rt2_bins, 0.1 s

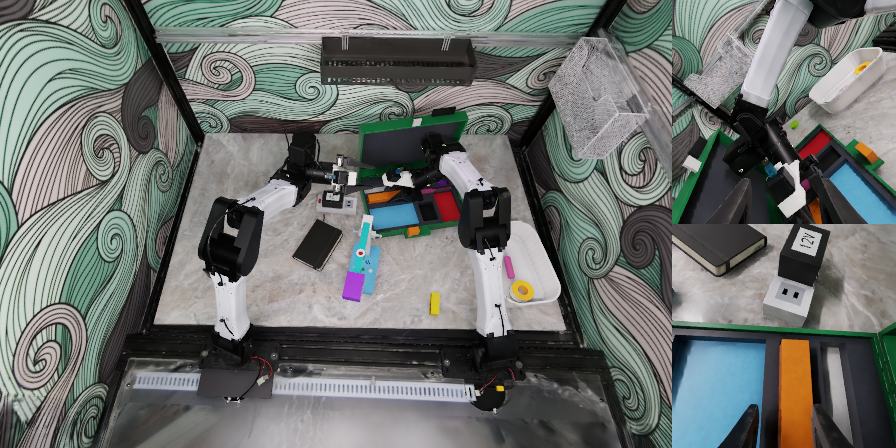R 477 -89 52, -7 75 -66, 97 20 12, 37. L 406 -13 231, -3 -100 -8, -74 8 -67, 45. Camera -159 45 956, 50 3 -86, 3 -100 -1

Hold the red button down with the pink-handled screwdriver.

0 122 126 135 125 135 118 154 128 128 128 128 128 128 128
